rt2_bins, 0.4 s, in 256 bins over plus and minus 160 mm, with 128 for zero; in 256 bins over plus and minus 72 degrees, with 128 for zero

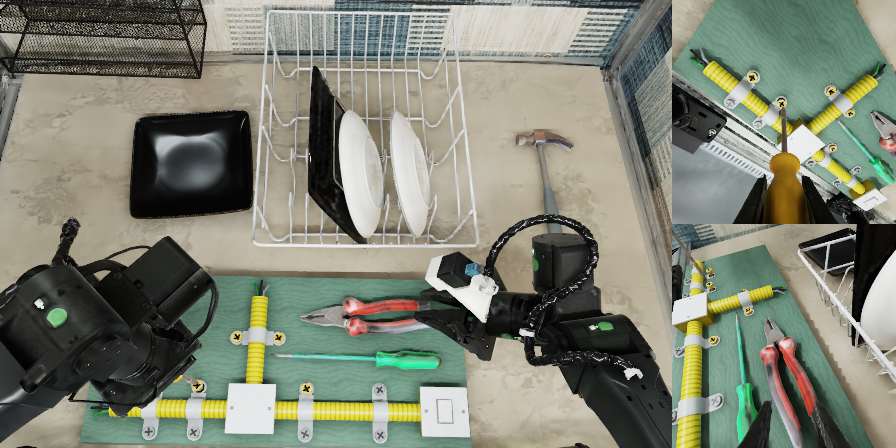R 229 -152 144, 28 80 -54, 92 -38 -9, 30. L 141 166 213, 3 -5 -100, 69 -73 6, 24. Camera 14 -6 881, 42 -3 -91, -3 -100 2

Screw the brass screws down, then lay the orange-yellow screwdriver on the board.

0 128 128 128 128 128 128 174 131 125 118 133 133 128 255
